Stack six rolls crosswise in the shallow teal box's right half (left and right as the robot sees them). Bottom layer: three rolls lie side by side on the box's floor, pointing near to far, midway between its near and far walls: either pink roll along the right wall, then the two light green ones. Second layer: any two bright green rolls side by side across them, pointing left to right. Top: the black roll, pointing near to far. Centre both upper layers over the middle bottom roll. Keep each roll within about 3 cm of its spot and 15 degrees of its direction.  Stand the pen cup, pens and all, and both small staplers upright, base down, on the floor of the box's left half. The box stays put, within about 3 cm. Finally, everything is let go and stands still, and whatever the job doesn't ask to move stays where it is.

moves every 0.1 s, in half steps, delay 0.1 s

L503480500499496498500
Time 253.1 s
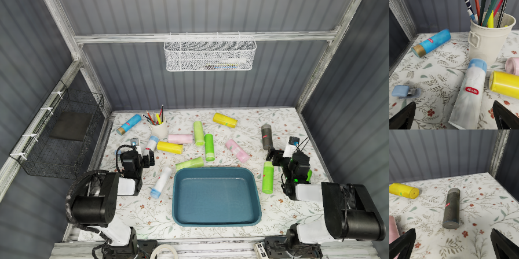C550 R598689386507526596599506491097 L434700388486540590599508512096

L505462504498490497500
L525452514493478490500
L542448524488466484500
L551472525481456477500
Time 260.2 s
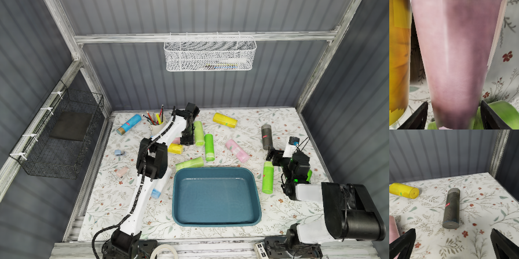C550 R598689386507526596599506491097 L490716417500596526497474596065

L494506499
hold
hold
hold
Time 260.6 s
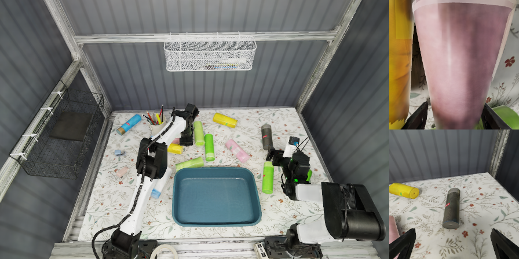C550 R598689386507526596599506491097 L490717417499597526497474596065

hold
L502498499500500500463
L500498500500500500463
L502498499500500500481
L503498500500500500488
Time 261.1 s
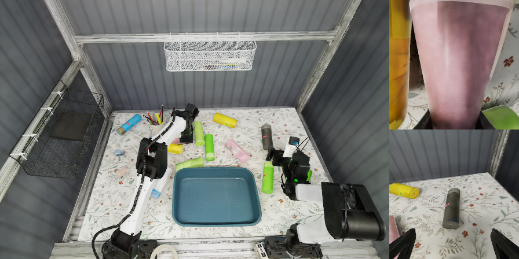C550 R598689386507526596599506491097 L490717417499596527497473596040

L503498500500500500488
L503498500502500499488
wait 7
L499476496
L500454493
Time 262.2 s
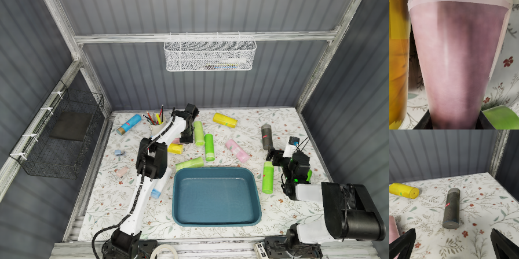C550 R598689386507526596599506491097 L490717417499596527497473596040

L505418486500506500490
L507384480500514500490
L525360467503528498490
L540354446503542498490
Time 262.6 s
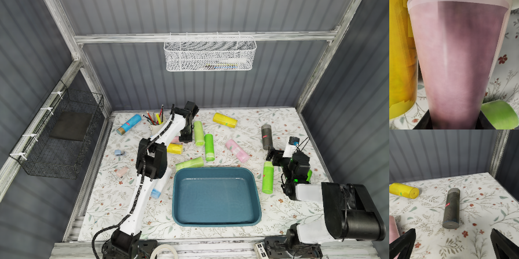C550 R598689386507526596599506491097 L489710416498597525500475597040

L560364419500552497490
L576372407502558496490
L573402407502554496490
L565428413500550497490
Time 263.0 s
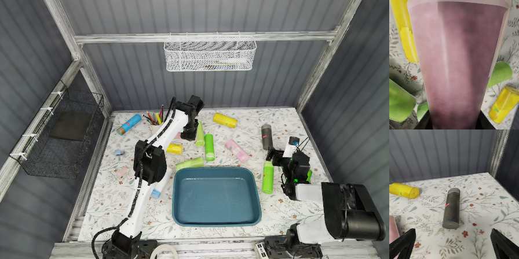C550 R598689386507526596599506491097 L499694403505597524524476594040

L555446427503542498490
L555452432505540496490
L557452433506540495490
L561446438508540491490
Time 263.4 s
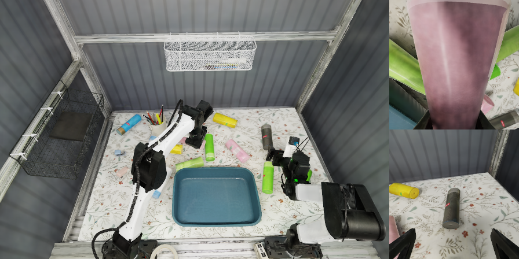C550 R598689386507526596599506491097 L506692389506598518543481589040

L564446438510540490490
L564450438510540490490
L562454439508538491490
L563458437508538491490
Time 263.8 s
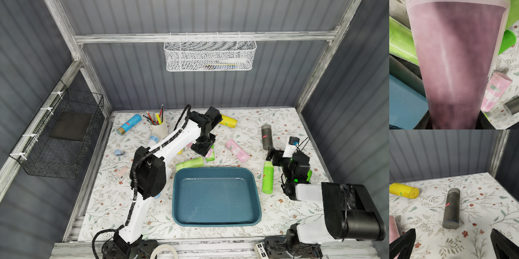C550 R598689386507526596599506491097 L515690378510598516558481579040

L564460435508540491490
L561460435508538491490
L561460435507538490490
L562462432507538490490
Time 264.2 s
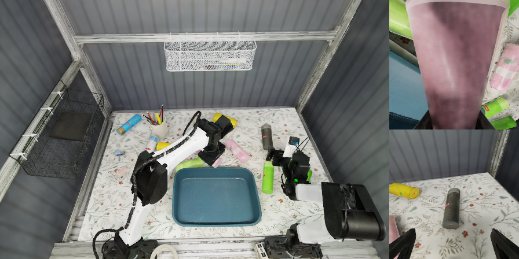C550 R598689386507526596599506491097 L523691367513598513572482567040

L559464435506538491490
L561466435506538491490
L562468432506538491490
L559472435506538491490
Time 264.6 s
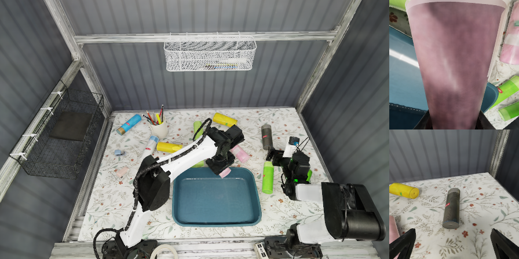C550 R598689386507526596599506491097 L532691355515598510583482553040

L558478430506538491490
L559482432504538489490
L559484435504538489490
L558494437504538489490
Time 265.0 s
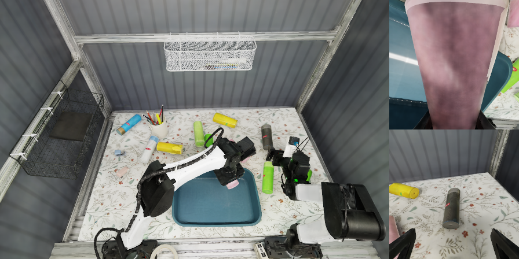C550 R598689386507526596599506491097 L539693344516598507591483537040

L557506438504538489490
L553516441504538492490
L554530448502538493490
L556542454501540492490
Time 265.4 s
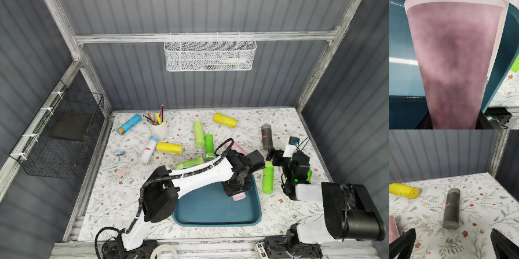C550 R598689386507526596599506491097 L546696333518598505596481520040

L552556462501538494490
L541564475501530494490
L538556487502522493490
L535544497501514492490
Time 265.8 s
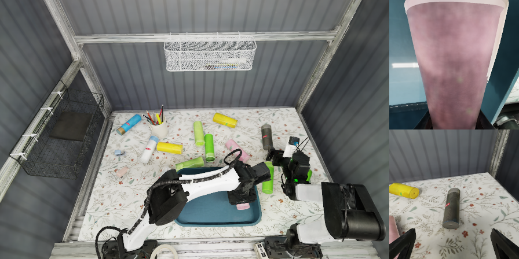C550 R598689386507526596599506491097 L549707328518598501598482506040

L534530502503510490490
L532524499501508492490
L526522498501508492490
L525520497501506494490
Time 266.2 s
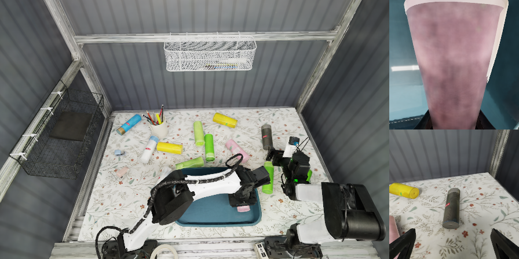C550 R598689386507526596599506491097 L551712329519598501598481504040

L524520495501506494490
L524518495501506494490
L522512496501506494490
L525508497501506494490
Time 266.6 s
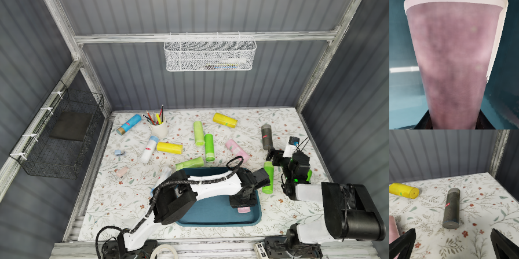C550 R598689386507526596599506491097 L552715329520598501598480503040

L529506496499504496490
L528502497499504496490
L528496497501504494490
L523494498501504494490
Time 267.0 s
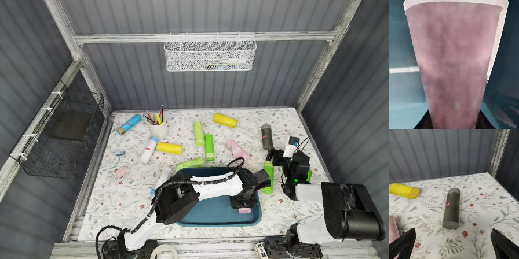C550 R598689386507526596599506491097 L553717329519598501598481503040

L520494497501504494490
L520494497501504494490
L520494497501504494490
L520494497501504494490
L516494498
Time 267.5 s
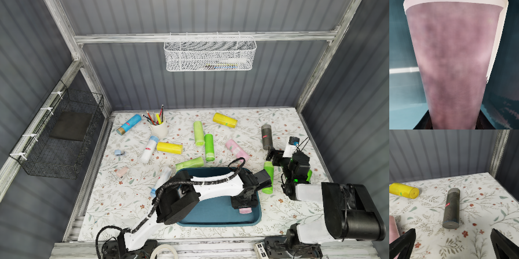C550 R598689386507526596599506491097 L555717328520598501598480502040

L510494500
L504496502
hold
hold
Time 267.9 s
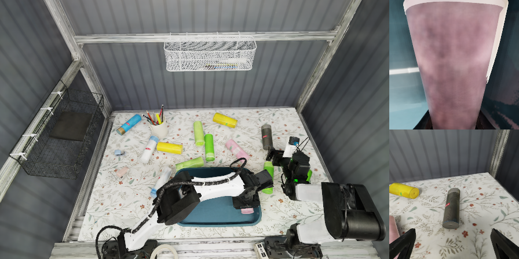C550 R598689386507526596599506491097 L556716328522598501598478501040

hold
hold
L497500502500500500521
L494500502500500500521
L494500502500500500515
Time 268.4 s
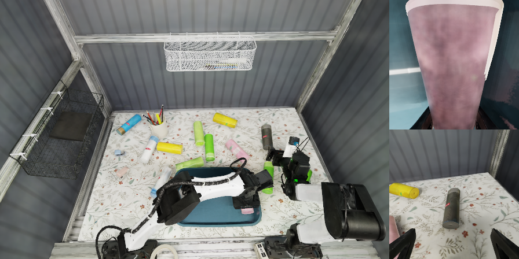C550 R598689386507526596599506491097 L556716328522598501598478501059

L496500501
L492478499
L487458499
L478424501
L472386503502498499500
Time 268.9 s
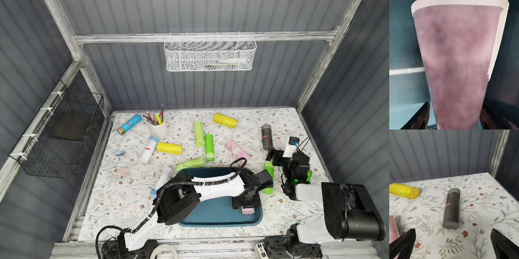C550 R598689386507526596599506491097 L555716328521598501598479500060

L463364534508494497500
L450360567512492496500
L437396586513490501500
L428434591514490505500
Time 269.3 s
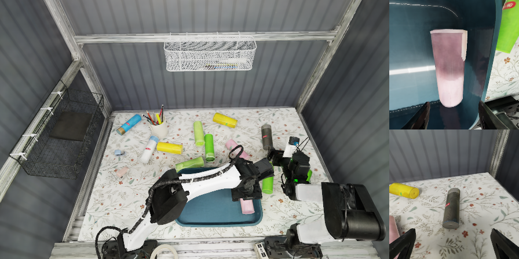C550 R598689386507526596599506491097 L552697336526596505596474502060

L433458581513494508500
L452468553510498507500
L456466555511498504519
L456464565513498501519
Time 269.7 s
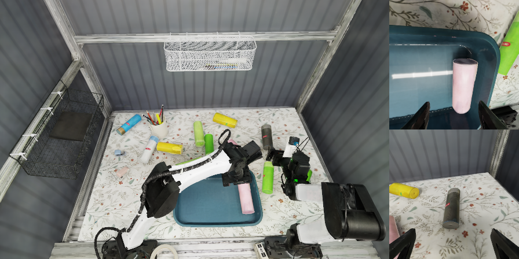C550 R598689386507526596599506491097 L545694346522597509597477504069

L448466581514496499510
L455466568513494501500
L457464566514496499500
L461462568516496498500
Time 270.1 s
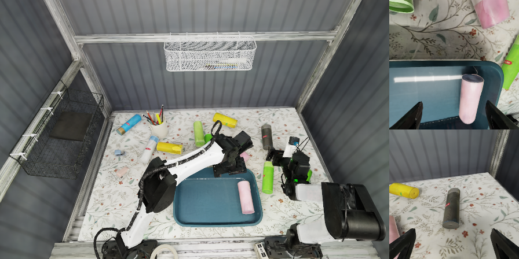C550 R598689386507526596599506491097 L538694357521597513597478507078

L455464578516496498500
L463466567515496497500
L462470573516496498500
L462474573516496498500
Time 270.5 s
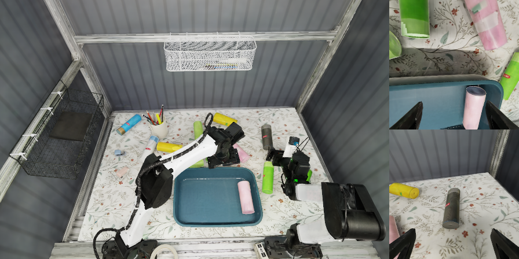C550 R598689386507526596599506491097 L533692367521596518597477508078

L459474582516496498500
L465480568514496499500
L461488571513496501500
L461500571512496503500
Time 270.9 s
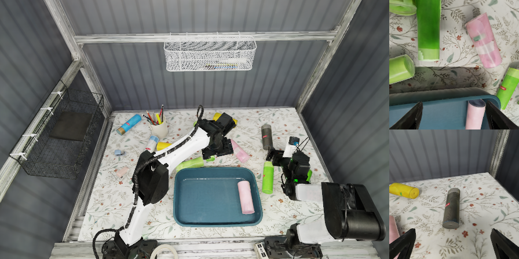C550 R598689386507526596599506491097 L527689377523594524596474509078

L457502584512496503500
L464506569510496503500
L461508571511496504500
L459508570511496504500
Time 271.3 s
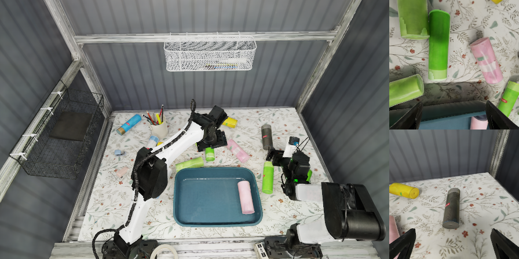C550 R598689386507526596599506491097 L522689388522593528596474509078

L457506584512496503500
L463506567510494503500
L459510570510494503500
L458512568511496504500
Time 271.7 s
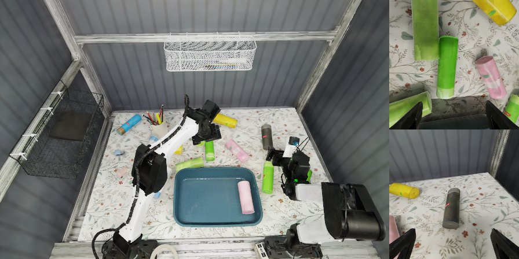C550 R598689386507526596599506491097 L516690398522592533596474511078

L453514582512496503500
L460512567510496503500
L458520568510494503500
L462526563510496503500
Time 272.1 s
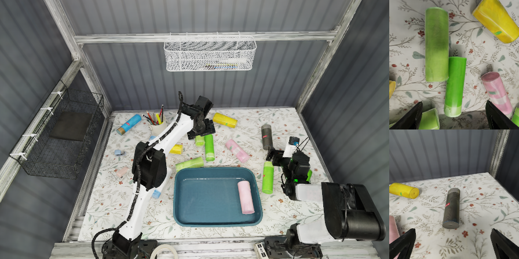C550 R598689386507526596599506491097 L510691408521591537596474512078

L464530566511496502500
L467528559510496503500
L476528552510496503500
L486524542510496500500
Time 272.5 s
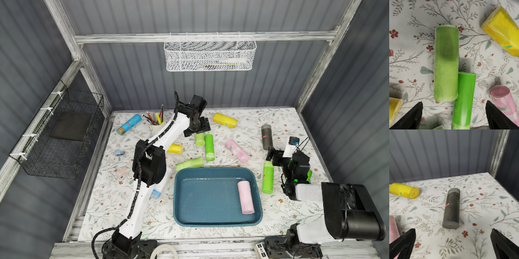C550 R598689386507526596599506491097 L506696416519590539596474512078

L493524535508496501500
L493524530508496501500
L490528527505496504500
L488528524504496502500
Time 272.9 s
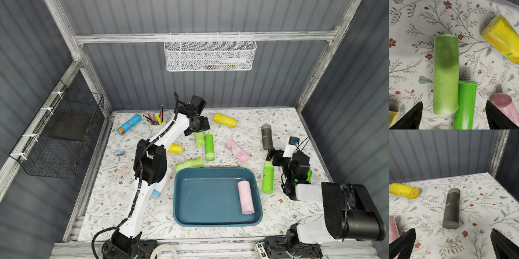C550 R598689386507526596599506491097 L507698419520588542595472512078

L487526522502496503500
L486524525504496502500
L488522524504496502500
L488514521504496502500
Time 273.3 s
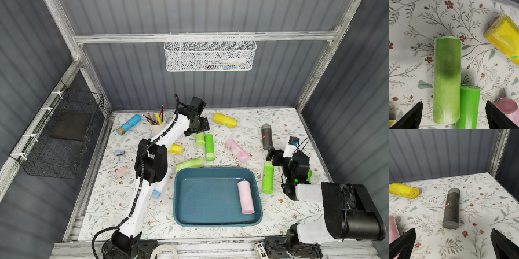C550 R598689386507526596599506491097 L506702420520588542595473512078

L490508517504496502500
L489504516504496502500
L489502516504496502500
L489502513504496502500
L488504514504496502500
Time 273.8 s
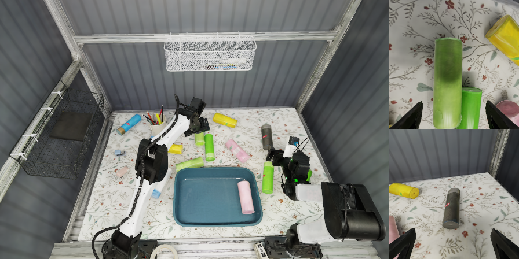C550 R598689386507526596599506491097 L506702421520588543595473512078

L491504512
L493506508
L497506502
hold
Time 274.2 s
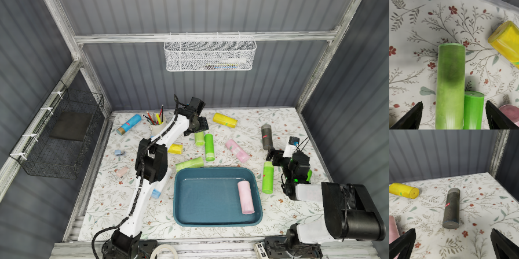C550 R598689386507526596599506491097 L505703422518588544596474513078

hold
hold
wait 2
L498514507500506500500
L496530515500514500500
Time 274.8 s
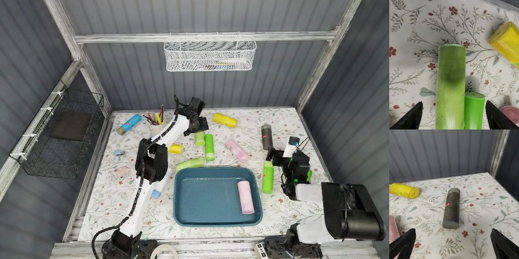C550 R598689386507526596599506491097 L505703423518587545596473513078

L498546521498514501500
L505558524497510500500
L512554523499506498500
L519544523500506497500
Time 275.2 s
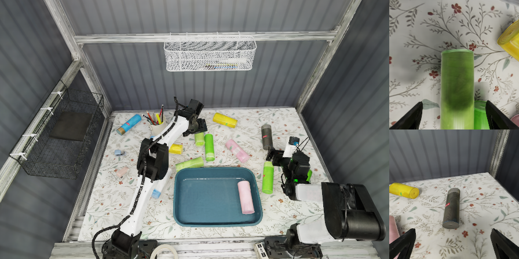C550 R598689386507526596599506491097 L504712426518588543597476510078

L521532522502504496500
L520526520502504496500
L514516509
L512506503
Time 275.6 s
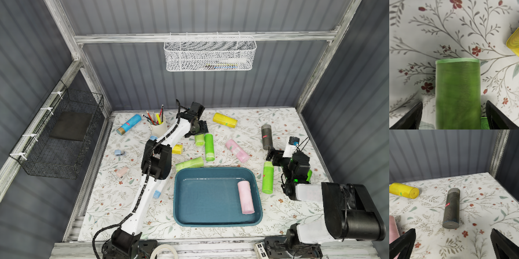C550 R598689386507526596599506491097 L505717430519588544596475509078

L509500498
L509500498
L508502497498504497460
L508500497498504497460
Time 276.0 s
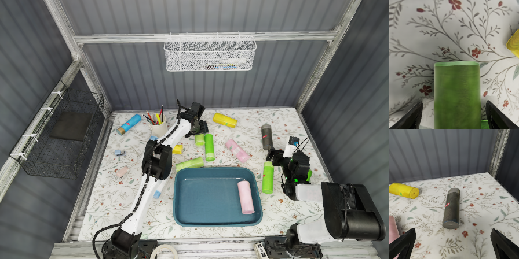C550 R598689386507526596599506491097 L506717430519588544596475509059

L506498495498504497469
L502496493499502498485
L501496494499502498487
L501496494497500500487
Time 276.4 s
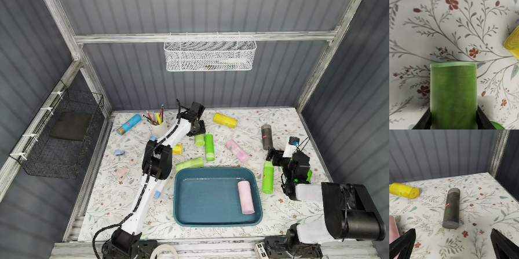C550 R598689386507526596599506491097 L506717430520587544596474508042

L497474490497500500487
L495452484
L493416473
L489380461500502500490
L484350435
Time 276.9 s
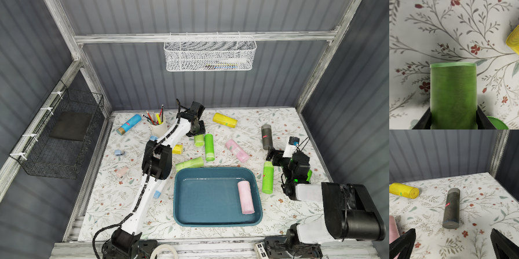C550 R598689386507526596599506491097 L505715427518590540597476509042

L489362448508502497490
L488358437509502496490
L499384434510502497490
L503410416506504498490
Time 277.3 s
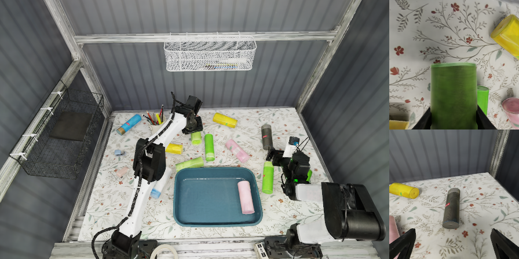C550 R598689386507526596599506491097 L501699418519590540597476508042

L512414414508504497490
L512424446512500496490
L515428449514498495490
L516436441512496496490
